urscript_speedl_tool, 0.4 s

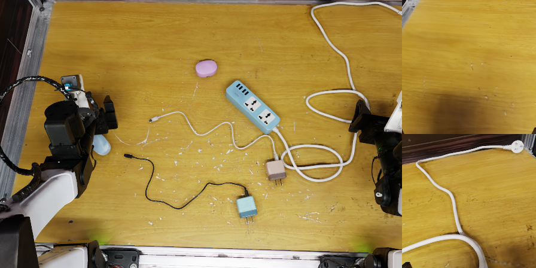R 419 705 307, 13 32 94, 99 7 -16, 95. L -279 706 325, -14 51 85, 99 6 13, 95. Camera 793, -1 95 33, 100 1 0

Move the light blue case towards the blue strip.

speedl(in_tool([0.000, 0.000, 0.000, 0.00, 0.00, 0.00]), a=5) # right
rq_move(0) # right
speedl(in_tool([-0.015, 0.006, -0.040, -0.34, -0.28, 0.58]), a=5) # left
rq_move(12) # left
